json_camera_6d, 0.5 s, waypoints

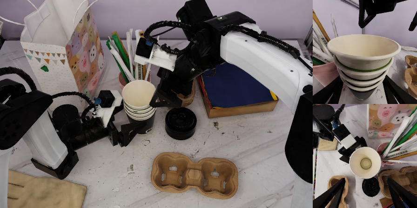R 5 -39 702, -61 40 68, 19 -76 62, 92. L -59 24 781, 86 -37 36, 51 67 -54, 78. Camera 722, -1 -61 -79
{"right": {"position": [0.005, -0.039, 0.702], "rotation": [-0.769, -0.507, -0.390, 0.190, -0.763, 0.617], "gripper": 0.092}, "left": {"position": [-0.059, 0.024, 0.781], "rotation": [0.045, -0.648, -0.760, 0.514, 0.668, -0.539], "gripper": 0.078}}

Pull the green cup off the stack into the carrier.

{"right": {"position": [-0.026, -0.031, 0.722], "rotation": [-0.768, -0.499, -0.401, 0.187, -0.775, 0.604], "gripper": 0.093}, "left": {"position": [-0.059, 0.024, 0.781], "rotation": [0.045, -0.648, -0.761, 0.514, 0.668, -0.539], "gripper": 0.075}}
